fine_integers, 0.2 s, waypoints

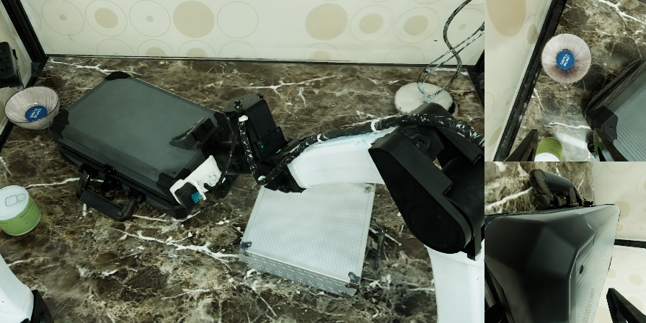R 347 122 96, 32 80 -50, 31 41 85, 89. L 420 460 198, 36 14 -92, 35 -94 -1, 58. Camera -130 0 719, 61 3 -79, 4 -100 0
34651,12186,9627,6709,25415,14988,8925,42030,46022,19809,-29597,-5312,-5976,5830

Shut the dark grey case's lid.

34227,10168,9627,7043,25265,14801,8995,42030,46023,19817,-29655,-5305,-5859,5780
